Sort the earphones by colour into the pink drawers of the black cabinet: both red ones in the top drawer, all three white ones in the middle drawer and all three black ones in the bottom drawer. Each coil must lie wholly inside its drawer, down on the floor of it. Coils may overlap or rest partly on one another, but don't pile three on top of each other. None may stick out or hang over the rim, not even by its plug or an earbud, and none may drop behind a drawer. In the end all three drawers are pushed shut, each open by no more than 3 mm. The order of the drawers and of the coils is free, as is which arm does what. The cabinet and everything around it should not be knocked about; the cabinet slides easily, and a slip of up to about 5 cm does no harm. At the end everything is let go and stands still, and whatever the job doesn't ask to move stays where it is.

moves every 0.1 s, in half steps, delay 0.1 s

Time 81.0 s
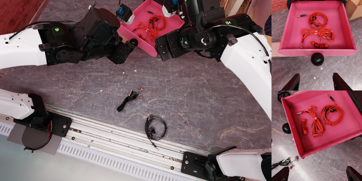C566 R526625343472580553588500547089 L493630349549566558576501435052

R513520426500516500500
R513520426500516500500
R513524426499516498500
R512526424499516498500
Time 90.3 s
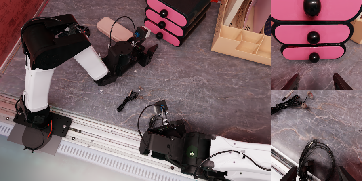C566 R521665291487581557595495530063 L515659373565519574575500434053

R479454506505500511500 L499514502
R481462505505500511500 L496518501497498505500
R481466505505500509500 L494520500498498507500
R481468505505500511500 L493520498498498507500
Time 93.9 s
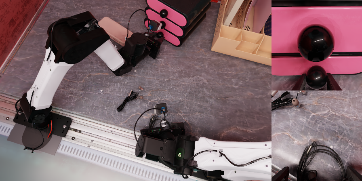C566 R520673292489579561598500518089 L526669388562525575577501436030

R515516496499498496467 L456496438480502516490
R517516495498498494467 L450496431480500516490
R515516496498498494481 L447496430480500516490
R515516496498498494482 L447496430481498514490
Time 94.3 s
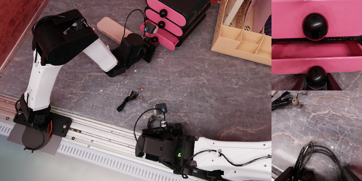C566 R520674292489579561598500518076 L518669379560537572576502435030

R515514496498498494482 L447496430480498512490
R515512496 L447496430480498512490
R517490495 L445496428478498512490
R519468493 L445496428478498510490
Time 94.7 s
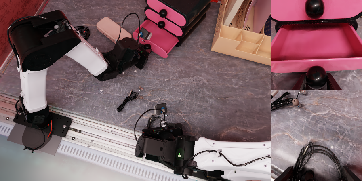C566 R520674292489578561598500518076 L510669370556547568576504435030

R519440493 L448496431479498508490
R511416495 L453496434481498507490
R507418496 L462494444483496505490
R513450494498498492490 L468494453485496500490
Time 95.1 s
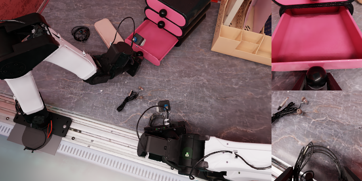C566 R519662292487578561598503518076 L503669362552556565576505435030

R521482494497498488490 L471494456489496497490
R519498495497498488490 L480494466492498494490
R511496495498498494490 L487494477494498493504
R505494496 L496494485493498491523
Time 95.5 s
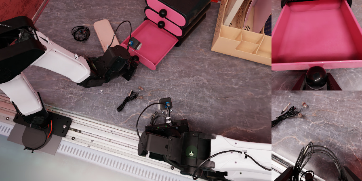C566 R522661292490579561598499518075 L500669358551558564576506435030

R501492498 L496494485493498491522
R499492498 L496492487496498493515
R498492499 L494490487
R496494499 L488478478
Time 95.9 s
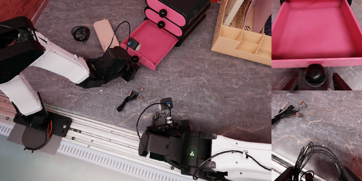C566 R522661291491579560598498518075 L499669356552559562576502435051

R498496499 L478470473
R498500501 L472452468
L471440471
L453454503493490506500
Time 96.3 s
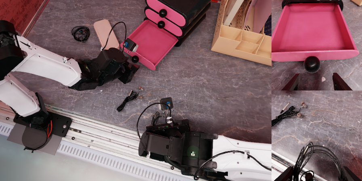C566 R522660291490579560598498518075 L497661351556556561575499433051

L434480533483482513500
L421500553474476520539
L423500559472476518539
L429492551471480516522
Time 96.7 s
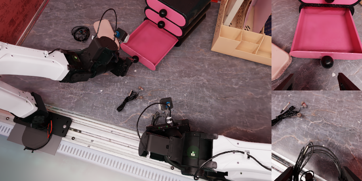C566 R522660291490579560598498518075 L487658359545564562582498443088

L430490546469482515500
L430488546469484515500
L429488545469484515500
L429490543469484515500
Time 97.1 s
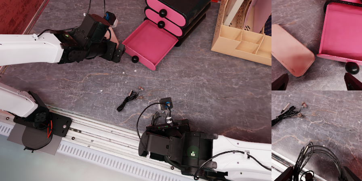C566 R522660291490579561598498519075 L476655369534574558589494455089

L431496542467486515500
L428504541466486518500
L428506541464486518500
L428506539466488518500
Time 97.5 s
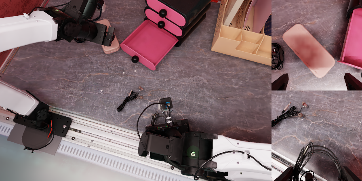C566 R522660291490579560598499519075 L465652378524583550594493467089

L428506541465488516500
L428512539465486516500
L428514539463486516500
L427518537463486516500
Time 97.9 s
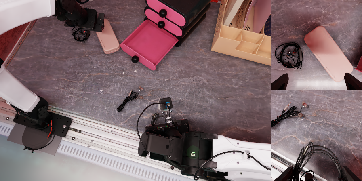C566 R522660291490579560598499519075 L455651388514591540597495478089

L427520535465486516500
L447520517472492512500
L453522511474494511500
L457522510476494511500
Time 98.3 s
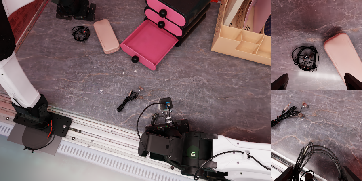C566 R522660291490579560598499519075 L446653395506595529599497487089

L458520520478494510500
L461520515480494510500
L473526501485498506500
L483530492489500505500
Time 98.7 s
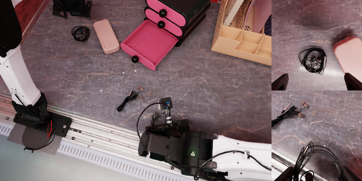C566 R522660291490579560598499519075 L441655399503597522600499491089

L489532491491502505500
L489538491491502505500
L490538494493502504500
L491540496493502504500
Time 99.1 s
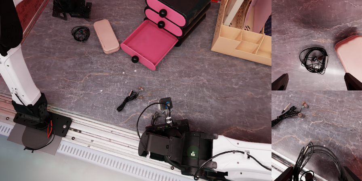C566 R522660291490579560598499519075 L441657398503598521600499491089

L491540496495502504500
L491534498495502504500
L491528496495502504500
L492522500495502504500
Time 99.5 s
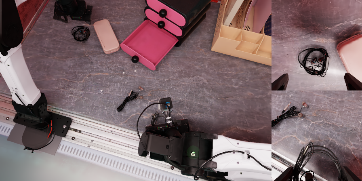C566 R522660291490579560598499519075 L441659398503598521600499491089

L491520498495500504500
L491520496495500504500
L491520496495500504500
L491518496495500504500
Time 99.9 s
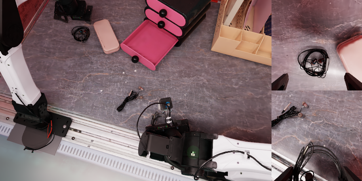C566 R522660291490579560598499519075 L441660398503598521600499491089

L493514496
L495506497
hold
hold
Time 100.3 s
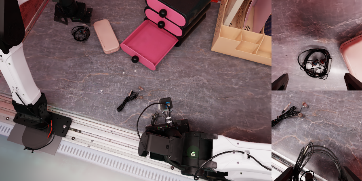C566 R522660291490579560598499519075 L440662397502598519600500491089

hold
L496514495500502500500
L495530489500504500500
L494544487
L498542494
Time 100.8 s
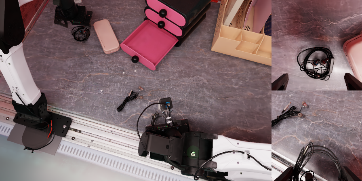C566 R522660291490579560598499519075 L439667394501599516599500490089

L502532506506502498500
L503528512508500498500
L504524515506500498500
L504524515
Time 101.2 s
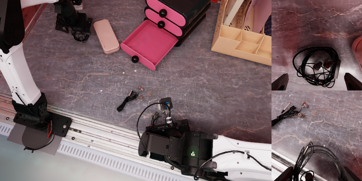C566 R522660291490579560598499519075 L439673394502599517599500489089

L505520517
L503520518
L502518516
L502522514
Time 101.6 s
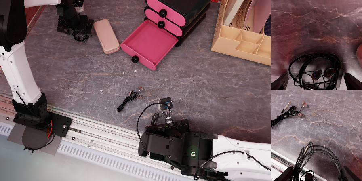C566 R522660291490579560598499519075 L439675395502598517599500489089

L503522512
L503522512
L503522510502500501471
L502522508502500501471
